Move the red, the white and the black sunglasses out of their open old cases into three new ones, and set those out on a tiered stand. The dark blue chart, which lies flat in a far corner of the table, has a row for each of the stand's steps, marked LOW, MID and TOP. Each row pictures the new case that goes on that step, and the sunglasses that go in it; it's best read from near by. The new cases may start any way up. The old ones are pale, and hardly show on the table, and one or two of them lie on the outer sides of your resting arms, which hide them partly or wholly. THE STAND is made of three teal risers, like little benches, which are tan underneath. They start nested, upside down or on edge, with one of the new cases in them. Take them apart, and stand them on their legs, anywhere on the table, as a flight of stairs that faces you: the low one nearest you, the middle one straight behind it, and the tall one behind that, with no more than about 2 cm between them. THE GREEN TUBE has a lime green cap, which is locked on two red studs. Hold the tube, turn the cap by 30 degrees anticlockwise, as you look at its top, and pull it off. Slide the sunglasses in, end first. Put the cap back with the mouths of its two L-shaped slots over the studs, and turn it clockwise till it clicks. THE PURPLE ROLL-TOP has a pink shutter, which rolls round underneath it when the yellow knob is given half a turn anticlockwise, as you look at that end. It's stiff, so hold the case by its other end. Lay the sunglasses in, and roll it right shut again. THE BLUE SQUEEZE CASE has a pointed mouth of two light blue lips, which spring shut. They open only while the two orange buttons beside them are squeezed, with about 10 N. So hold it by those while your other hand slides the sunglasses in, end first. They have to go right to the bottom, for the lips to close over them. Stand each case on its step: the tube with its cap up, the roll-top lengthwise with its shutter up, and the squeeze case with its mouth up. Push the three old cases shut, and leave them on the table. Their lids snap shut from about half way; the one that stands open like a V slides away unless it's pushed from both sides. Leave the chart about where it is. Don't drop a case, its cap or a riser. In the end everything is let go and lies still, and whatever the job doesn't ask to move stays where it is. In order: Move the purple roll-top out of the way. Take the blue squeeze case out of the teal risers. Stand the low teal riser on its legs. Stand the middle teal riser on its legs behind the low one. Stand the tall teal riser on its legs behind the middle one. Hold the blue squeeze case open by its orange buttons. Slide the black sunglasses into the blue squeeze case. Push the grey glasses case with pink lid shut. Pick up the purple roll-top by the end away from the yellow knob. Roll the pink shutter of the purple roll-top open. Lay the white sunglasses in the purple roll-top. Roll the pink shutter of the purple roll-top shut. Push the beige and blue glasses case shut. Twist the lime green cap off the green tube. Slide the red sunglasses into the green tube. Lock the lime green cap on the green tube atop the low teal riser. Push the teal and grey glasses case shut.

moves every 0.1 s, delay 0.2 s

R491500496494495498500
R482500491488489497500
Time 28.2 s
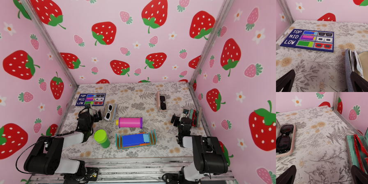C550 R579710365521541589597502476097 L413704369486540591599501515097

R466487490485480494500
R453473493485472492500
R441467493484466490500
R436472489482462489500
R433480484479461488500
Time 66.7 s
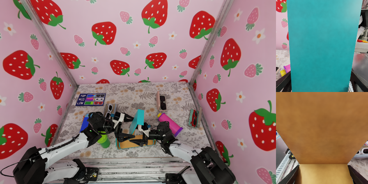C550 R489679316400505504504504600080 L498658316600500495495489401096

L503487503505499497500
L503488503504499498500
L502489502504499498500
L502488502504499498500
L502490501504499498500
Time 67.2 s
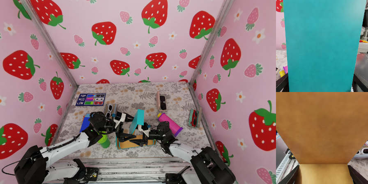C550 R489679316400505504504504600080 L498657316600499495495491401096

L501494501
L500498500
hold
hold
L500499500500500500460
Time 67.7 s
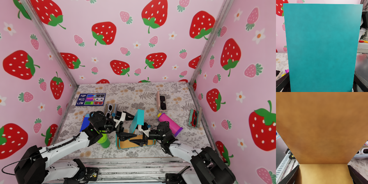C550 R489679316400505504504504600080 L499655317600498496496494400096

L500499500500500500460
L500499500500500500460
L500499499500501500460
L500499499500501500460
hold
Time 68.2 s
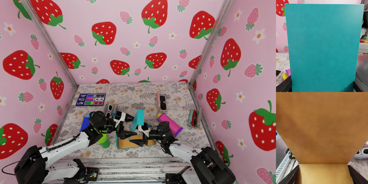C550 R489679316400505504504504600080 L499655317600498496496494400079

hold
hold
hold
R500500500500500500518
R500501500500500500518
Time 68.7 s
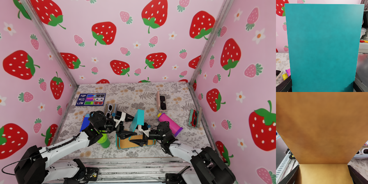C550 R489679316400505504504504600080 L499655317600498496496494400079

R500501500500500500516
hold
hold
hold
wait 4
R504500498 L493507511498500502490
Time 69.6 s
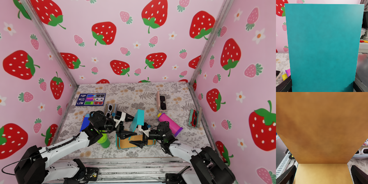C550 R489679316400505504504504600096 L499655317600498496496494400079

R508501497499499499500 L486514521497500504490
R511501497 L482526536492496513490
R513501495 L482535544488494520490
R513501491499497499500 L487536543488492525490
R514502490499496499500 L489540539488492529490
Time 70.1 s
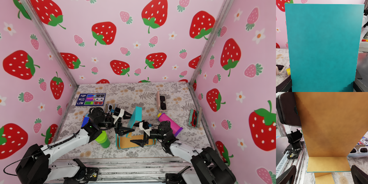C550 R492678318400505506507504600096 L494659327600506500501488401079

R514502490499496499500 L492545533489493534490
R513503490499497499500 L491548533490492538490
R513503490499496499500 L489554532492493543490
R513503490498496499500 L487558530494495547490
R515503489498496499500 L486562525496499550490
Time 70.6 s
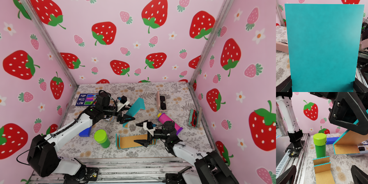C550 R497678318400504506506503600096 L494666345592539508516483403079

R517504487498495499500 L486562521498502551490
R524503489499497499500 L490563515500507548490
R530502491499498499500 L493562513502510545490
R522502491 L493564507502512539490
R510503489498496499500 L493565501501513534490
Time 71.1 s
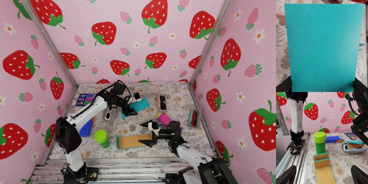C550 R505677318400504508508502600096 L496683360560580509521496402079

R501506488497495499500 L492567492500511526490
R500506489497496499500 L493566488501510520490
R500504491497496500500 L492561482500508514490
R500504491497497500500 L492559479500506510490
R500503493498497500500 L489552477498504508490
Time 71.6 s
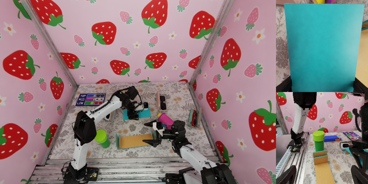C550 R508677317400505507507503600096 L496707358535594504507502400079

R500501495 L487542476498503507490
R500500498 L490522485499502504490
L494508492
L496498497
L495498495
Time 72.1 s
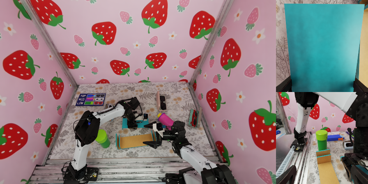C550 R508678316400505504505504600096 L494720352529596500505499400079

L493499494
L493499493
L493498493
L494497494
L496498495
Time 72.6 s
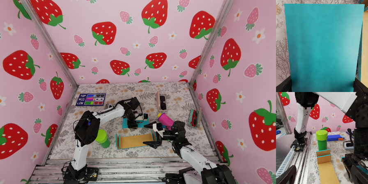C550 R508678316400505504505504600096 L494721352529596501504500400079

L497500496
L498502498
L499502498
hold
hold
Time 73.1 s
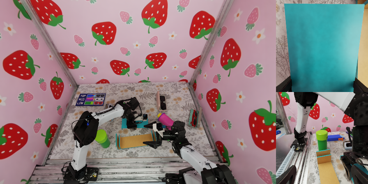C550 R508678316400505504505504600096 L493720351528596500504499400079

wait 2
L502509502501500500490
L503516503
L503519503
L504519503
L503519503
L502520502500500501490
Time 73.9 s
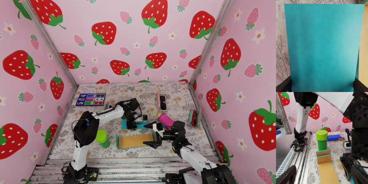C550 R508678316400505504505505600096 L493722350528596501503500400079

L501518502
L501516502
L501516501
L501516501
L501516501
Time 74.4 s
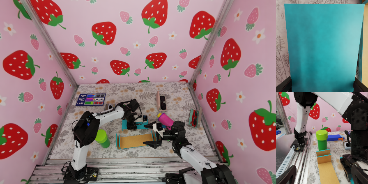C550 R508678316400505504505505600096 L493723350529596502503501400079

L500513500
L500508500
hold
hold
hold
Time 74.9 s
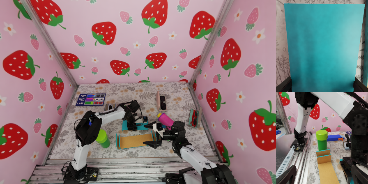C550 R508678316400505504505504600096 L493726351528596501503500400079

hold
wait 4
L499501499500500501519
L499501499500500501519
L499501500500500501517
hold
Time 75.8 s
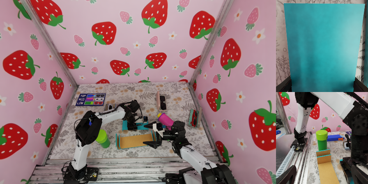C550 R508678316400505504505504600096 L493727351527596501503500400095

L500498501
L500497501
L500497500
L500497500
L500497500
L500497500
L498493499
L496489499499500500500
L495484499
L496479500
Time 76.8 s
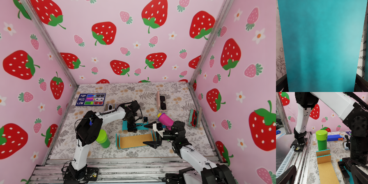C550 R508678316400505504505504600096 L493728350526597500503499400096

L498474501
L499469504502500497500
L497462505503500497500
L495457505503500497500
R497502509495504496500 L489451509504497496500
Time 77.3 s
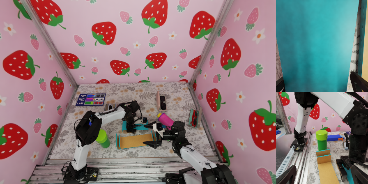C550 R508678316400505504505504600096 L491724348523597497503497400096

R494504518490509492500 L484448512504494495500
R488507530486513485500 L469444518505486493500
R485512536484516480500 L458442523506479492500
R485524536483516472500 L443440522506471491500
R487538533481516466500 L433442518506466491500
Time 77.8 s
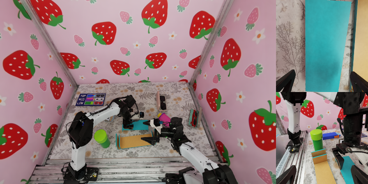C550 R503675326403517515517510598096 L480707354528596506517501402096

R494548522481513459500 L431450510505466491500
R500553512483511455500 L434455507506468491500
R510552500485506452500 L449467502505475493500
R517551492486502451500 L462476500505481495500
R525545484488498451500 L480486499503489496500
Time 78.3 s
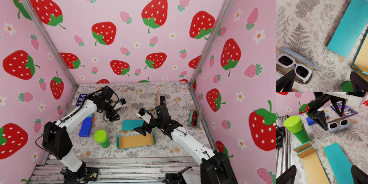C550 R497686336424561521534511593096 L454690358530592526555505416096

R529539479489494451500 L491492499502493498500
R533531474490490452500 L497493501502496498500
R536525474491488452500 L497494501502497498500
R540519473492485453500 L498493501502498498500
R542514472492483454500 L498493501502498498500
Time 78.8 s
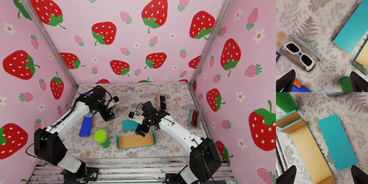C550 R502696333466593512529498596096 L451689357530592527559505420096

R542508474492481456500 L498493502503498498500
R542504476492481457500 L499494501502499499500
R538504480493481461500 L500496502
R535504483493481464500 L501499502
R532508485493483469500 L501499502
